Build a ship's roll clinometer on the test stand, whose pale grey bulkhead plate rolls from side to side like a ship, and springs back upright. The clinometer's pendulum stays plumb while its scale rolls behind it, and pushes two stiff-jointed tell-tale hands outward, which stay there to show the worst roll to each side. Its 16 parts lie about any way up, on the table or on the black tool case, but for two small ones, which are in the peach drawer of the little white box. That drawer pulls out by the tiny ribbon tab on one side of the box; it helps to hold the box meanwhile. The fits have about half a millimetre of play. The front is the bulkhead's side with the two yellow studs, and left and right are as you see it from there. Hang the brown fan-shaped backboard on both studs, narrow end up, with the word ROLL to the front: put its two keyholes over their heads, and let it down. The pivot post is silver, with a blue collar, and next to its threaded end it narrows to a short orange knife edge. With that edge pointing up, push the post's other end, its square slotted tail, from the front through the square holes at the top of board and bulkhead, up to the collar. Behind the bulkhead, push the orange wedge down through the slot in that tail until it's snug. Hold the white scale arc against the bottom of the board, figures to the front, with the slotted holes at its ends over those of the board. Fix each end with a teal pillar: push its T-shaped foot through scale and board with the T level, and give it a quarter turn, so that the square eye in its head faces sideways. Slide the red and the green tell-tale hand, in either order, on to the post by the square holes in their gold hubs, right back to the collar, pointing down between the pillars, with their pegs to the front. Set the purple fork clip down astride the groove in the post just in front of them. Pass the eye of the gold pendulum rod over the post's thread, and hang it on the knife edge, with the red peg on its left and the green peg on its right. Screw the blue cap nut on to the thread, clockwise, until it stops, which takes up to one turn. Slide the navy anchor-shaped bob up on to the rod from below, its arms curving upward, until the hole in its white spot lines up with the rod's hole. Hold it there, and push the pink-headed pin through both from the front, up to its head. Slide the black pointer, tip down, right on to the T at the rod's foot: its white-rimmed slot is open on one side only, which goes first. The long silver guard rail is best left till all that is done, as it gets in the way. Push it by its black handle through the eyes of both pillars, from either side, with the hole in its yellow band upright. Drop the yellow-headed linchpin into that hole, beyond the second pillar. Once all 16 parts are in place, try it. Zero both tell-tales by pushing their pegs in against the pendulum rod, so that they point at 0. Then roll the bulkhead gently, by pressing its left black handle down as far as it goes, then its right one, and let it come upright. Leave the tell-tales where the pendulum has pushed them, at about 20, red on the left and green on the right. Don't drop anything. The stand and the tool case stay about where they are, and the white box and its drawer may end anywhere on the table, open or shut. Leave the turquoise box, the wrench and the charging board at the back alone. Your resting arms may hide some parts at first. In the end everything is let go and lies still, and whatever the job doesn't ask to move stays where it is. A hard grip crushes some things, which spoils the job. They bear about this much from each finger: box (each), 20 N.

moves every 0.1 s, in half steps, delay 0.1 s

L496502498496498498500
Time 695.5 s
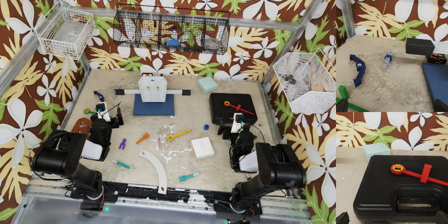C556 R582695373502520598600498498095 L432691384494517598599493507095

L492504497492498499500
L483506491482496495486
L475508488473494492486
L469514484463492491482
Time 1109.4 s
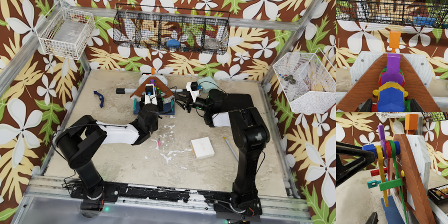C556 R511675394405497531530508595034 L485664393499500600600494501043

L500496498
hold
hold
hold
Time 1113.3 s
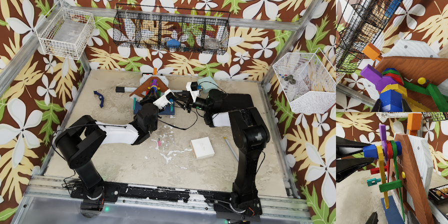C556 R511675394405497531530508595034 L487663393503499600558581498023

L488502501499490514490
L486502503499490514490
L486502501498490502490
L486502501499490490490
L486502501499490490490
L486502501499490492490
L488502501500492494521
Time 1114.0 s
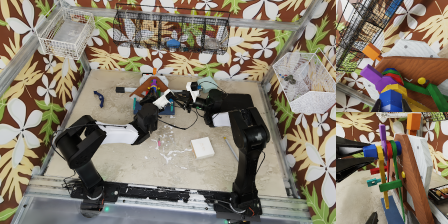C556 R511675394405498531530508595034 L487663393503499600560580499023

L488502501500492496521
L488502501498492496518
L494502500
hold
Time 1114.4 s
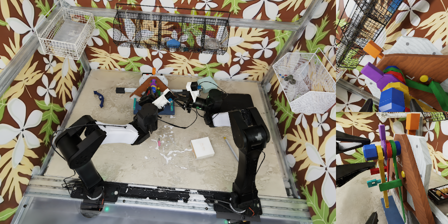C556 R511675394405498531530508595034 L485664393499500600560580501043

hold
L502496502
L504496502
L503496490
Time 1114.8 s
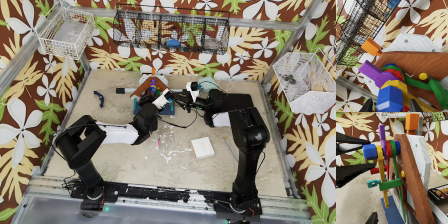C556 R511675394405497531530508595034 L485664393498501600561580500043

L504494478
L503496466
L503502460
L499506464
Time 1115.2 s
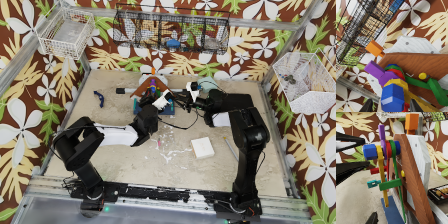C556 R511675394405498531530508595034 L485663389499500600562579500043

L498506474
L496504478
L496504480
L498504478
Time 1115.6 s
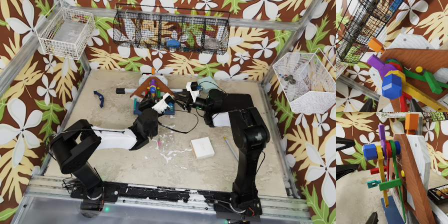C556 R511675394405498531530508595034 L485663386499500600561579501043

L500504478
L500504476
L499504484
L499502490
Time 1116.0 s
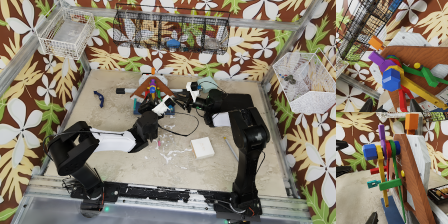C556 R511675394405497531530508595034 L485663383499501600561579500043

L498502494
L500502496
L500502496
L500502496
L502502496
